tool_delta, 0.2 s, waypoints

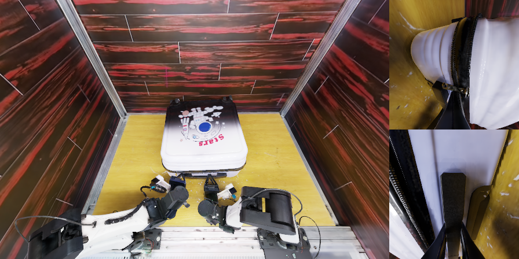R 68 728 285, -2 11 99, 1 99 -11, 23. L -64 688 280, 18 40 90, 11 -91 39, 0. Camera 797, -1 78 63, 100 1 0

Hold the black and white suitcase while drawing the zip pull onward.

R496500500500499498477 L513500497500492502500
